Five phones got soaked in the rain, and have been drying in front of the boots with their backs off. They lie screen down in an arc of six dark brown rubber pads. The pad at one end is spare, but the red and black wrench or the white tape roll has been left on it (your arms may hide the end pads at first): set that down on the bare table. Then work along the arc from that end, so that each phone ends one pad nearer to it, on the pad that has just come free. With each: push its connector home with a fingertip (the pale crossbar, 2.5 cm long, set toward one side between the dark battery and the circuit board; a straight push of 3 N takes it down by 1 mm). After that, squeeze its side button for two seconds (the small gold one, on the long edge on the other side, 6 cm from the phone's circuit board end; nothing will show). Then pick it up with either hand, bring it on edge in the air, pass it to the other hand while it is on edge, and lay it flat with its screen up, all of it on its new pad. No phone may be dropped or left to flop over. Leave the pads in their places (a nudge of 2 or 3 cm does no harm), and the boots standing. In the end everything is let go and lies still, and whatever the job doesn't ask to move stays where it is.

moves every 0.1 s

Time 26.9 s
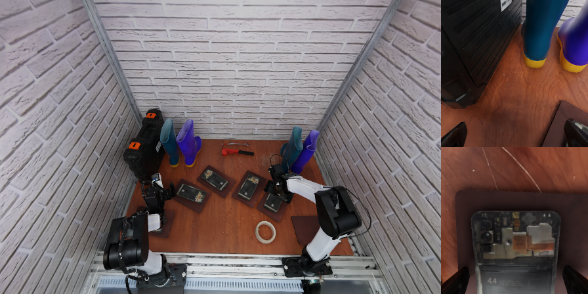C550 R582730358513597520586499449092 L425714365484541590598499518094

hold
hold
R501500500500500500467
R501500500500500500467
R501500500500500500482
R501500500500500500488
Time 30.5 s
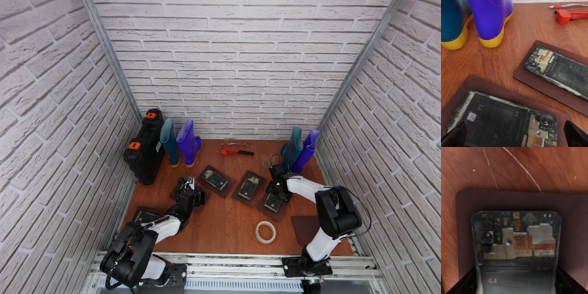C550 R582730358512597520586500449073 L469715358507554584600498494094

L529497496497502500500
L526500496496500501500
L528505494495501502500
L538504494494503502500
L528502496496501501500
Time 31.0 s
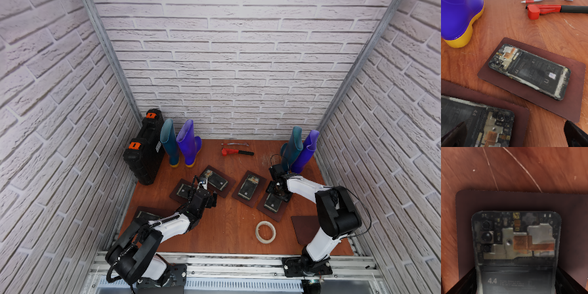C550 R582730358512597520586500449073 L485715356513557581599497485094

L527501496496501501500
L529502495495501502500
L538503494495503502500
L528502495496501502500
R500500500500500500521 L526503494496501502500
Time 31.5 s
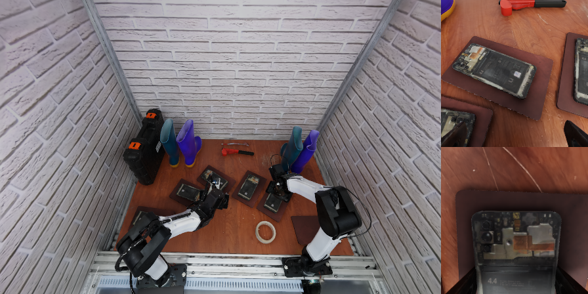C550 R582730358512597520586500449075 L499715354519560578598497479094

R500500500500500500521 L528504494495501503500
R500500500500500500516 L538503494495503503500
R497498501 L529502495496502503500
R496493501 L527503494496502503500
R496489501 L528504494496502504500
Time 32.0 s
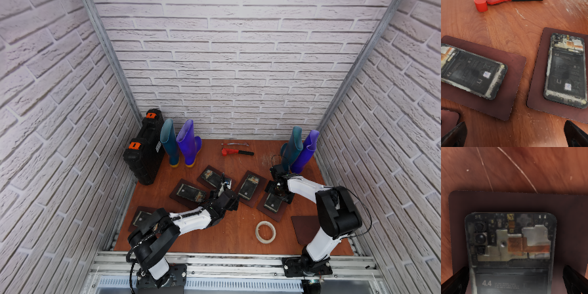C550 R583731357513597520586499449092 L513715352523564573596497473094

R497484500 L537504493496503504500
R497483502 L529504494497502503500
R502472499502500502500 L527504494496502503500
R506461500504500505500 L528505494496502504500
R508452499505499507500 L537504493496504504500
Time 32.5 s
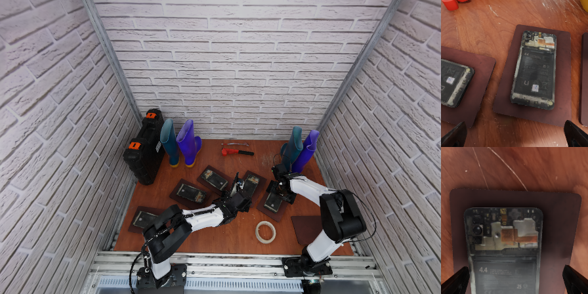C550 R585725356512597520586500449092 L528715351527567569594496467094

R505460500504499507500 L529504493497503504500
R510470497504497510500 L528505492496503505500
R517479493504495513500 L529506492495503505500
R525480490505495517500 L538506492495504505500
R517485492505494514500 L528506491496504504500
